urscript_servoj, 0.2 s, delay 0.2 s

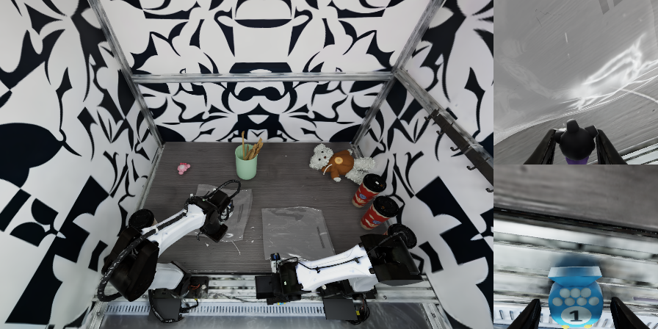R joints 94 91 49 -47 1 85, -20 -55 22, 0 1 -100, 16 -99 -1, 62. L joints -32 78 45 -53 1 2, 181 188 54, 4 -3 -100, -56 -83 0, 36. Camera -127 59 895, 62 0 -78, 0 -100 0
servoj([1.6475, 1.5882, 0.8512, -0.8225, 0.0092, 1.4824]) # right
rq_move(76) # right
servoj([-0.5578, 1.3585, 0.7854, -0.9242, 0.0121, 0.0433]) # left
rq_move(151) # left

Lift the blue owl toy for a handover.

servoj([1.6472, 1.6077, 0.8408, -0.7992, 0.0089, 1.4621]) # right
rq_move(145) # right
servoj([-0.2522, 1.4571, 0.8370, -0.9143, 0.0065, 0.3865]) # left
rq_move(186) # left
